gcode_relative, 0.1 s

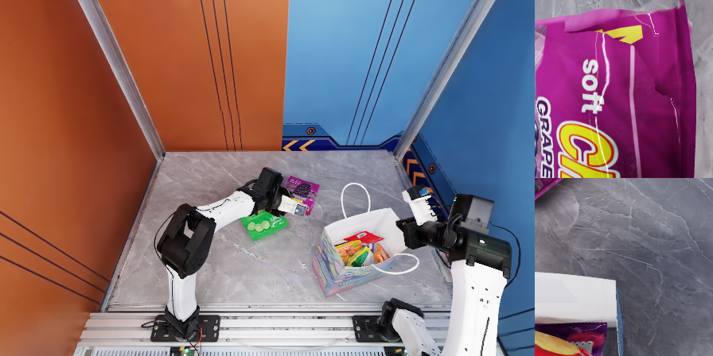R 211 -314 262, 66 19 -73, 28 -96 0, 2. L 393 -23 104, 38 -60 -70, -70 31 -65, 43. Camera -138 51 879, 64 1 -77, 0 -100 -1

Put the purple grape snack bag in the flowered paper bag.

T1 G91 G1 X0.0 Y0.0 Z0.0 A0.0 B0.0 C0.0 S0.0
T2 G91 G1 X0.2 Y-0.5 Z0.6 A-0.2 B0.1 C0.0 S32.2
